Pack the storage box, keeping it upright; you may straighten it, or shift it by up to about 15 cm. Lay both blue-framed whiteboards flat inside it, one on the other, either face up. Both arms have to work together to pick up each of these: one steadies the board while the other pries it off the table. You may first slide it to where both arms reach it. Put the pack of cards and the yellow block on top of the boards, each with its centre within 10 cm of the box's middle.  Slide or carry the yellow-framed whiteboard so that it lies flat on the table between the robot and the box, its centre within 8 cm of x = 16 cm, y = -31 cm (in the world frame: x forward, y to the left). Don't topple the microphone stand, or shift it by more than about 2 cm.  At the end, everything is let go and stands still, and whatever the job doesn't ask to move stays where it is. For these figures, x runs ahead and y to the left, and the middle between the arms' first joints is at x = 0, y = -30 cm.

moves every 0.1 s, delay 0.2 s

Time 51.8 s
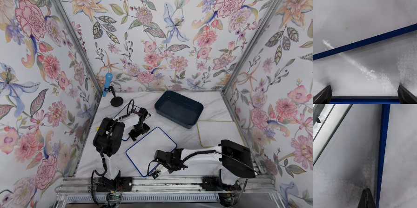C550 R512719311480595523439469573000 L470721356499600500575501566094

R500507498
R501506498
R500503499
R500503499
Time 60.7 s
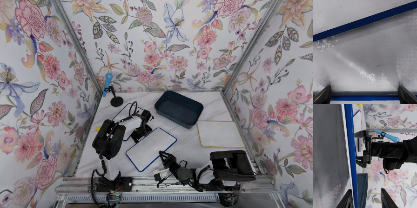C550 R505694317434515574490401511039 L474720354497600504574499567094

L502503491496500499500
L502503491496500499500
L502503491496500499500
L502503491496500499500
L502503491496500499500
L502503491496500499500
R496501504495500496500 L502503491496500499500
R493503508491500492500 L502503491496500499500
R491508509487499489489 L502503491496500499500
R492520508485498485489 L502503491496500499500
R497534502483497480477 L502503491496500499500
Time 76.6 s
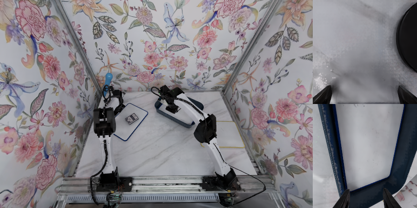C550 R533688396523590538549456575046 L414720408462590522551500586094

L500503497
L501503498
L502503498
L502503498
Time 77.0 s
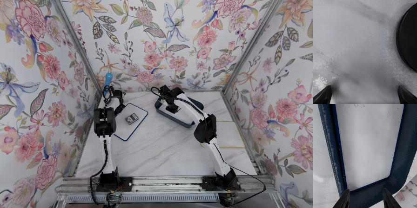C550 R533688396523590538549456575046 L414720408461589522551501586094

L502503498
L502503498
L503504497
L504504496
L511505493
L517505489499501497500
L525505486499502496500
L532505481497503495500
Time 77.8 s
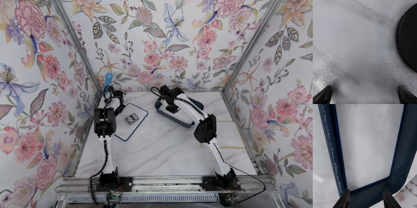C550 R533688396523590538549456575046 L414720408459588525552500586094

L540506479495505494500
L543505478495506493500
L545505477494507492500
L547505476493507491500
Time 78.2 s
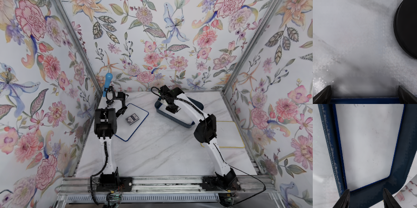C550 R533688396523590538549456575046 L421720404459587526554500584094

L547506475493508491500
L546506473492508492500
L546505471492508492500
L545505470492508492500
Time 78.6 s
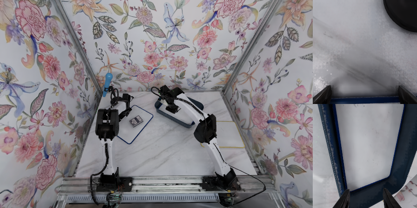C550 R533688396523590538549456575046 L432720400463588528559499580094

L544506469491508492500
L543505468491507492500
L542505468491507492500
L542505466491507492500
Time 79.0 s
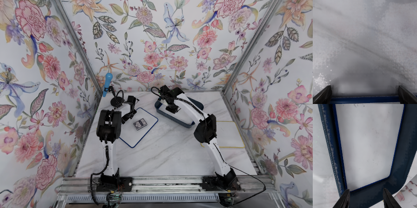C550 R533688396523590538549456575046 L442720395467590529565499576094

L542505464491508492500
L541505464490507492500
L541505463490507492500
L540505463490507493500
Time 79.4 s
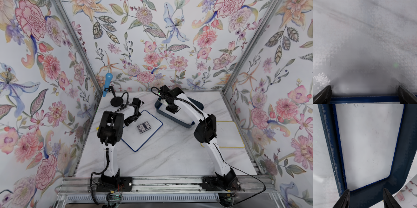C550 R533688396523590538549456575046 L451720389471591529570499572094

L539505461490507493500
L539505460490507493500
L538505460490507493500
L537505459489507493500
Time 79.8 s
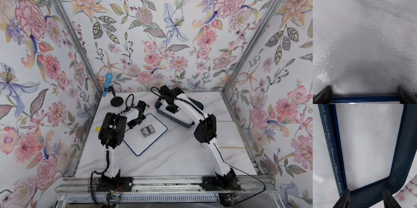C550 R533688396523590538549456575046 L461720383474592530574499567094

L536505458489507493500
L536505457489506493500
L535505456489506494500
L534505456488506494500
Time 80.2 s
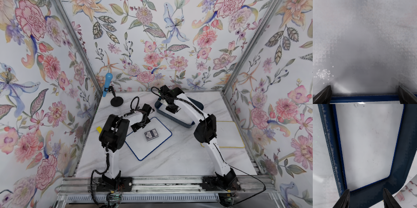C550 R533688396523590538549456575046 L470720376478593529579499561094

L530504456489504494500
L527505456489503494500
L517504467490501495500
L508504478490500496500
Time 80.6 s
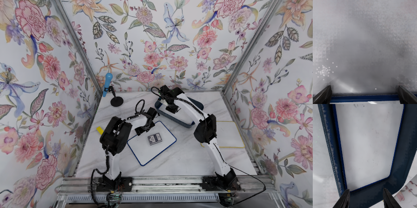C550 R533688396523590538549456575046 L476720369481594529582499557094

L501504487491500496500
L498504491491500496500
L499501493491500496500
L497498495492500497500
